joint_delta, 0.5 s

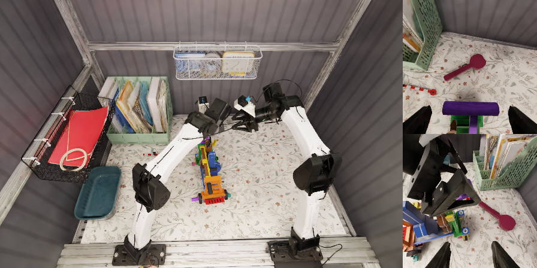R joints 10 120 127 -68 -55 -56, 438 -88 289, 11 86 -51, 99 -13 0, 46. L joints -40 120 129 -64 -32 -39, 445 39 270, 71 8 -70, 15 -99 4, 88. Camera -107 67 894, 63 -1 -78, -2 -100 0

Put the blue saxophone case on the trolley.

L507523480519511516501
